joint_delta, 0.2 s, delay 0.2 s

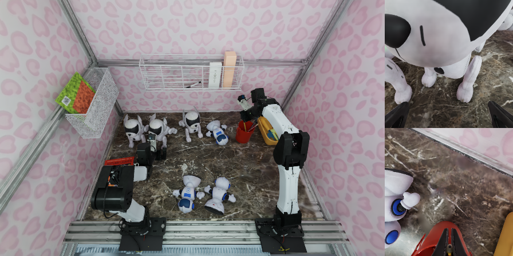R joints 7 131 123 -53 -10 -18, 551 -216 136, 45 22 -87, 45 -89 1, 6. L joints 0 89 25 34 3 4, 383 296 69, 86 -6 -51, -8 -100 -3, 97. Camera -116 70 884, 62 2 -79, 1 -100 -1

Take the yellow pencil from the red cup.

R514396419602517532494
